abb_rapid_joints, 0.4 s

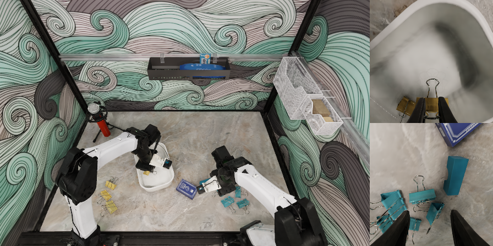R joints 23 74 46 -51 -3 -87, 214 -203 78, 16 12 -98, 92 35 19, 50. L joints -31 110 82 -61 8 76, 298 99 76, -4 -14 -99, -95 30 0, 19. Camera -134 -60 893, 66 0 -75, 0 -100 0
T_ROB_R: MoveAbsJ [23.2,73.9,45.8,-50.8,-2.9,-87.4], vmax, fine, tool0;
T_ROB_R: g_MoveTo 50.2;
T_ROB_L: MoveAbsJ [-30.7,109.6,82.2,-60.7,8.1,76.2], vmax, fine, tool0;
T_ROB_L: g_MoveTo 18.8;

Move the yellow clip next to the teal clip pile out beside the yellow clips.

T_ROB_R: MoveAbsJ [27.5,73.6,51.9,-57.6,-3.5,-73.8], vmax, fine, tool0;
T_ROB_R: g_MoveTo 78.3;
T_ROB_L: MoveAbsJ [-31.0,103.6,95.4,-75.7,7.3,75.7], vmax, fine, tool0;
T_ROB_L: g_MoveTo 0.0;
